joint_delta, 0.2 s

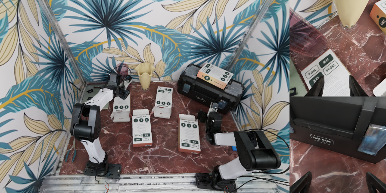R joints 6 89 21 48 18 4, 388 -309 89, 90 -21 -38, -20 -98 4, 90. L joints -3 100 73 -22 11 25, 468 249 133, 62 -21 -76, -48 -87 -15, 40. Camera -135 55 883, 61 6 -79, 10 -100 0

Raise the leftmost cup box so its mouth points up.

L464662771134488686499
